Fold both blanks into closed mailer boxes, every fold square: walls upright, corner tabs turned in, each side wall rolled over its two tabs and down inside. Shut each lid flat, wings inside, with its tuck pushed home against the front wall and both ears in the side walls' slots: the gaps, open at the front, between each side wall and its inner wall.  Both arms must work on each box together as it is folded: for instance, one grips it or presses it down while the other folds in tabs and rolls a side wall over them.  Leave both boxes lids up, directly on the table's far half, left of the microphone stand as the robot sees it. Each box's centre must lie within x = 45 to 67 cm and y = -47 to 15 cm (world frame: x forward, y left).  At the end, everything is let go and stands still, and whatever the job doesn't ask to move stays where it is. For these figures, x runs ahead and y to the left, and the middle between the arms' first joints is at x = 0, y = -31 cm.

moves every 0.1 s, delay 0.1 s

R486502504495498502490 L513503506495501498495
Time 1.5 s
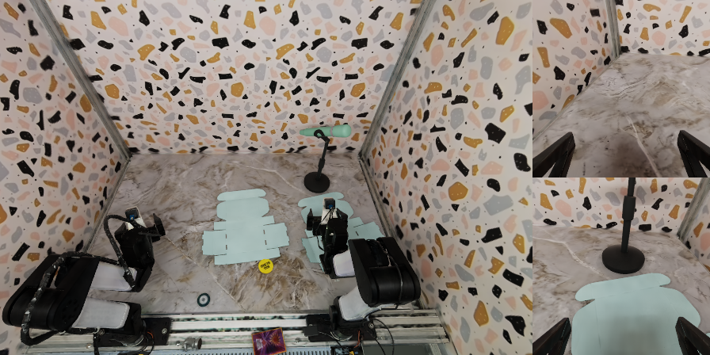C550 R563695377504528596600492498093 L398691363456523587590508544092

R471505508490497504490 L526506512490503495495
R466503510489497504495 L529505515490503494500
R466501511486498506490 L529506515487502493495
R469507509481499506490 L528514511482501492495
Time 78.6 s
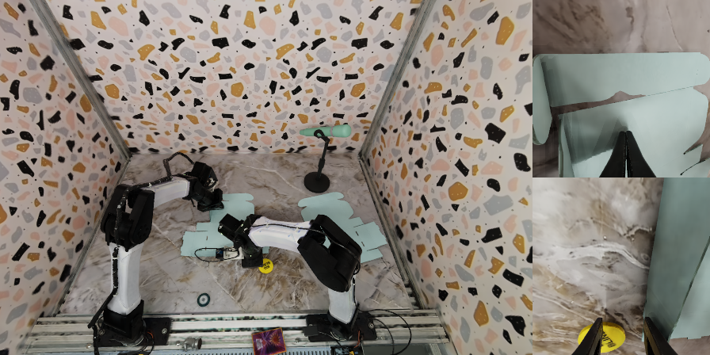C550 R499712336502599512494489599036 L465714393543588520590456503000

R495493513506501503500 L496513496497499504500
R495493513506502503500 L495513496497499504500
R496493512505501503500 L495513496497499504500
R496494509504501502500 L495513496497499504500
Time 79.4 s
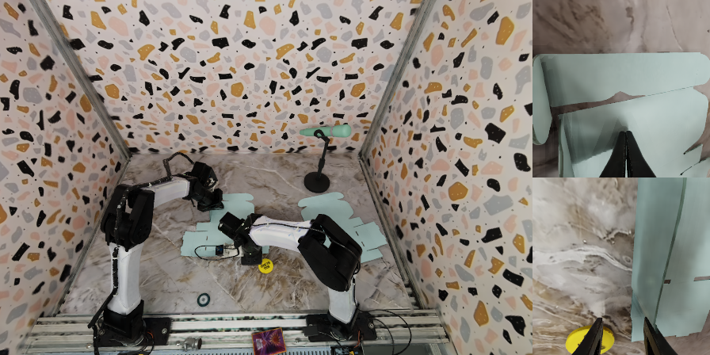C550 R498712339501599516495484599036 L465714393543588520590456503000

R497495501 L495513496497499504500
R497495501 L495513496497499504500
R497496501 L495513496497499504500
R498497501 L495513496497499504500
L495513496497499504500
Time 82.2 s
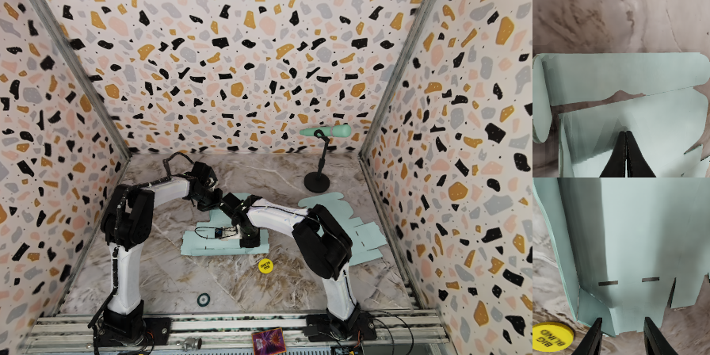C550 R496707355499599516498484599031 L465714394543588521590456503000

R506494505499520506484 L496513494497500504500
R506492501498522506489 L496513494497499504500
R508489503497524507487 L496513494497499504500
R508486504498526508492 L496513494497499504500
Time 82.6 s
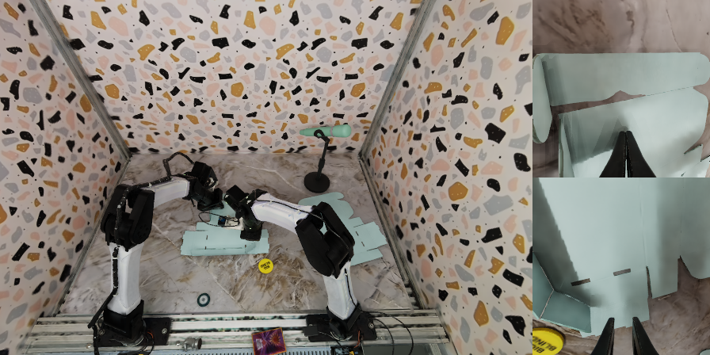C550 R498706358498599517519484597011 L465714394543588521590456503000

R506485506498526509490 L496513494497500504500
R505486505498526509494 L496513494497500504500
R503489507498526510500 L496513494497500504500
R503491508497526510500 L496513494497499504500
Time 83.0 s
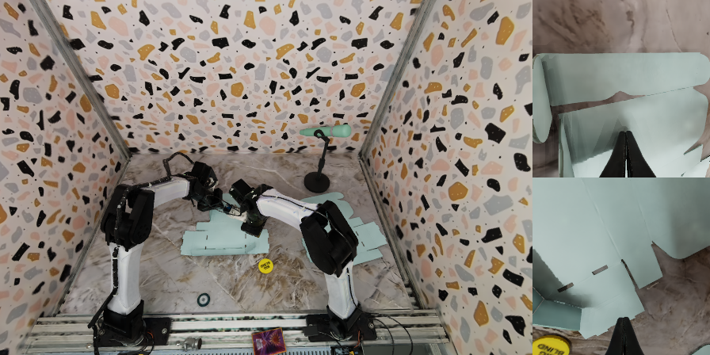C550 R500704362495598518544486589000 L465714394543588521590456503000

R501493510498526510500 L496513494497499504500
R499493512498526510500 L496513494497499504500
R498496513498526510500 L496513494497500504500
R498499513498526510500 L496513494497500504500
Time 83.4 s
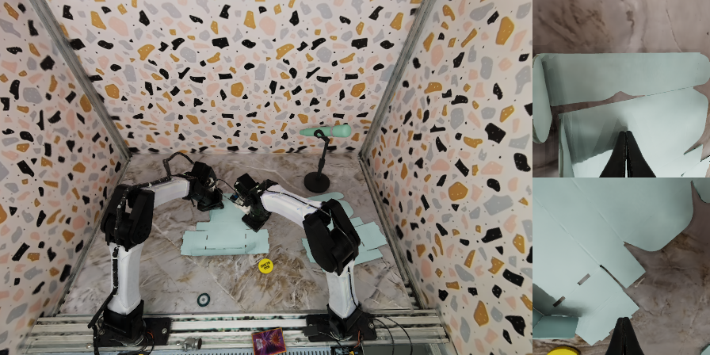C550 R500701367491598520566491574000 L465714394543588521590456503000

R498503514497526509500 L496513494497500504500
R498506514497526509500 L496513494497499503500
R498508514497526509500 L496513494497499504500
R498510514496526509500 L496513494497500504500
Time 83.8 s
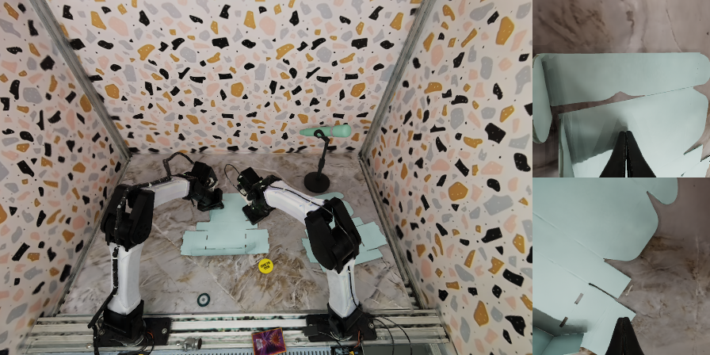C550 R500700372487596523584498555000 L465714394543588521590456503000

R498510515496526509500 L496513494497500504500
R497509516496526509500 L496513494497500504500
R493512519497525508514 L496513494497499504500
R489515522497524508509 L496513494497499504500
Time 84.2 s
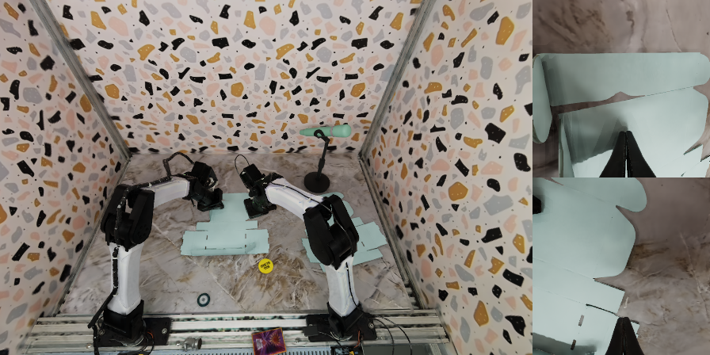C550 R500701378486596525595506532003 L465714394543588521590456503000

R482521523497520507525 L496513494497499504500
R479525522497518506518 L496513494497500504500
R485520514497512504511 L496513494497500504500
R485518511498510503522 L496513494497500504500
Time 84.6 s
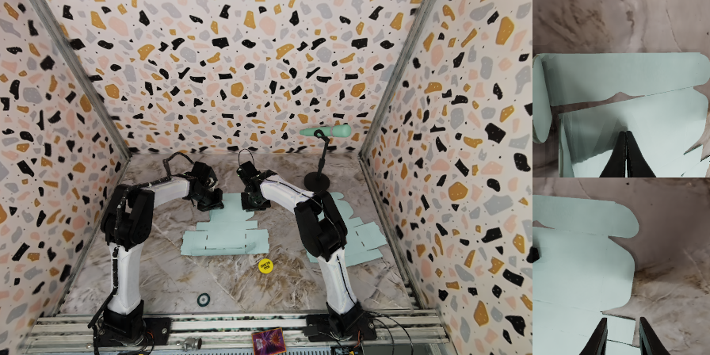C550 R495706386484595527598512514028 L465714394543588521590456503000

R485516509498509503522 L496513494497499504500
R484515509499508503511 L496513494497499504500
R490520503498506501500 L496513494497499504500
R496522497498503500500 L496513494497500504500
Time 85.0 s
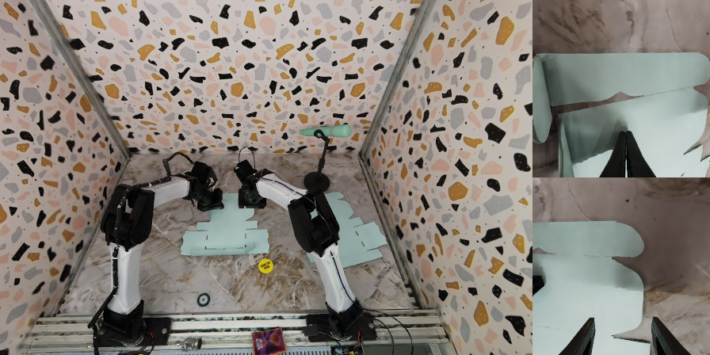C550 R492708390484595528599515505049 L465714394543588521590456503000

R497521495 L496513494497500504500
R498521493 L496513494497500504500
R500522491 L496513494497499504500
R500522491497500498500 L496513494497499504500
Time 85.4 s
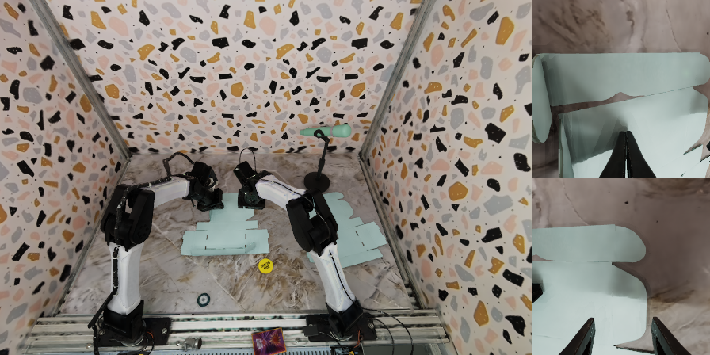C550 R492710390483594529599517504049 L465714394543588521590456503000

R499522492498499498500 L496513494497499504500
R499522492498499498500 L496513494497500504500
R500525491497499497500 L496513494497500504500
R500522491497499497500 L496513494497500504500
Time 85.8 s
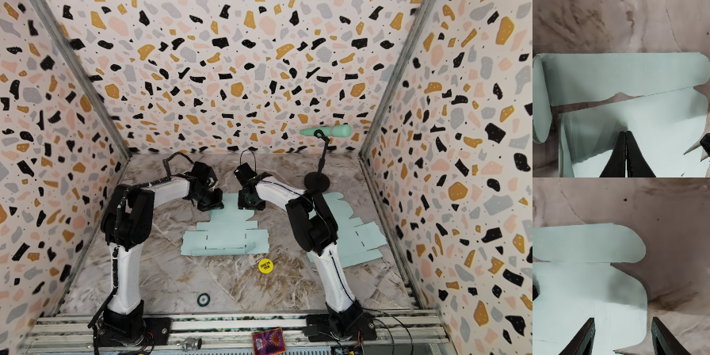C550 R491711391482594530598517504049 L465714394543588521590456503000

R500521491497499497500 L496513494497499503500
R500519491497499497500 L496513494497499503500
R500519490497499497500 L496513494497500504500
R500519490497499497500 L496513494497500504500
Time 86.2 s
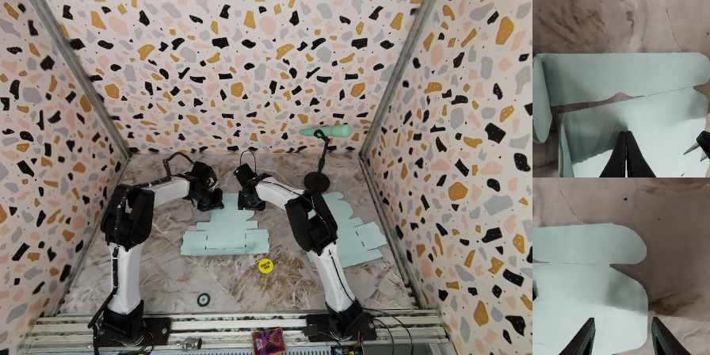C550 R491712391482594530598517504049 L465714394543588521590456503000

R500519490497499497500 L496513494496499504500
R501516491497499497500 L496513494497499504500
R501510495 L496513494497499504500
R501505498 L496513494497500504500
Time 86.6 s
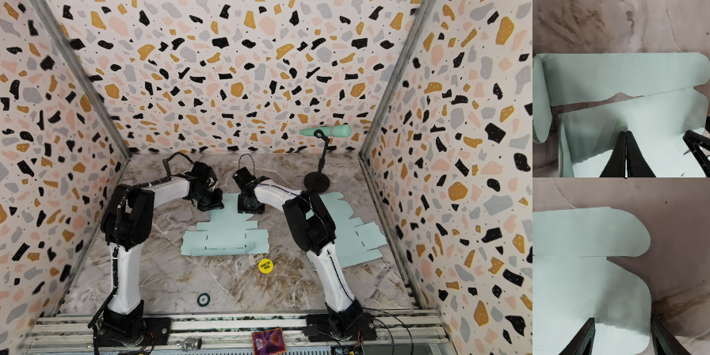C550 R491715389484595528599515505049 L465714394543588521590456503000

R501505498 L496513494497500504500
R501505498 L496513494497500504500
R501504498 L496513494497499504500
R501504498 L496513494497499504500
R501504498 L496513494496499504500
R501504498 L496513494497500504500
R501504498 L496513494497500504500
R501504498 L496513494497500504500
R501504498 L496513494497499504500
R495502500 L496513494497499504500
R488501501499499500500 L496513494496499504500
R486501501 L496513494497500504500
R487500500 L496513494497500504500
R491501498 L496513494497500504500
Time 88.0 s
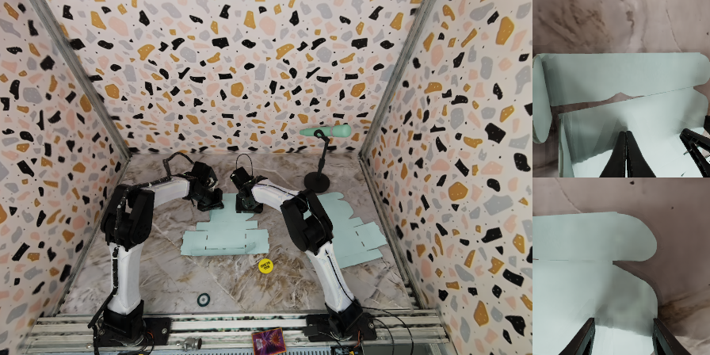C550 R490715390486595529599513504049 L465714394543588521590456503000

R491500498498498502500 L496513494497499504500
R490498498498498502500 L496513494497499504500
R490497498498498502500 L496513494496500504500
R490494498498498502500 L496513494497500504500
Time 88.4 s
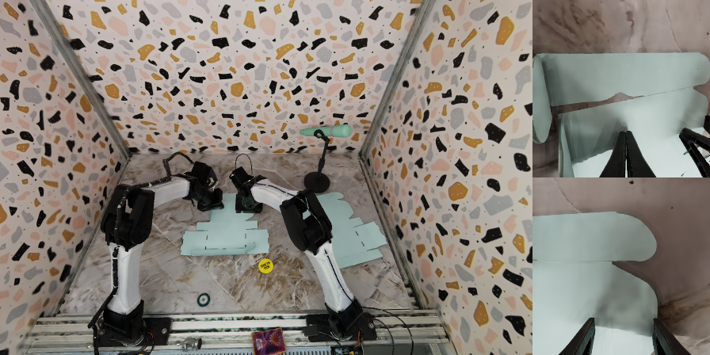C550 R490715390487595529599512504049 L465714394543588521590456503000

R490492498499498503500 L496513494497500504500
R489490498499498503500 L496513494497499504500
R488488498499498503500 L496513494497499504500
R486485498499498503500 L496513494496499504500
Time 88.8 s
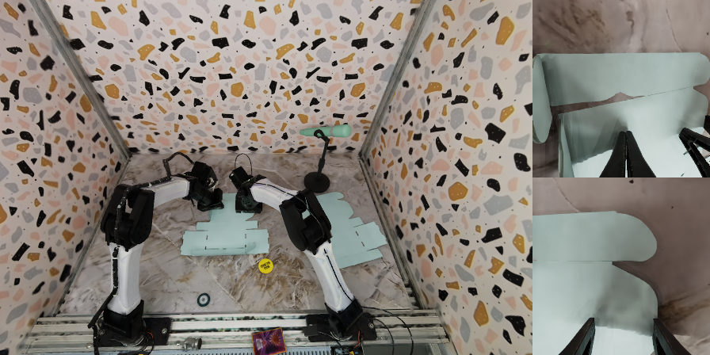C550 R490715390488595528599512504049 L465714394543588521590456503000

R484481498499498503500 L496513494497500504500
R481479497500498504500 L496513494497500504500
R479477497500498504500 L496513494497500504500
R478478497501498502495 L496513494496499504500
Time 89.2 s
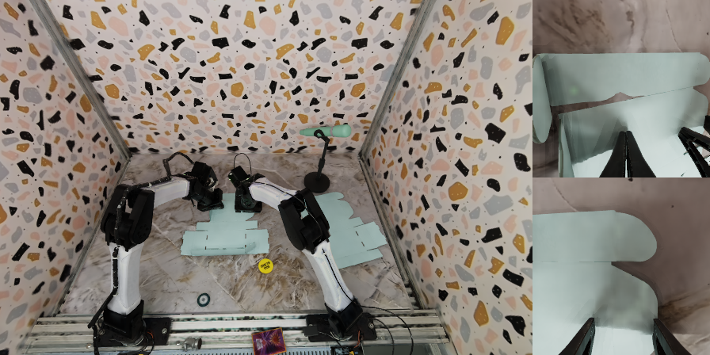C550 R490715390490596526600509503050 L465714394543588521590456503000

R477478497501497500495 L496513494497499504500
R475481497502497499491 L496513494497500504500
R472484497503496498493 L496513494497500504500
R475484497503496500488 L496513494497499504500
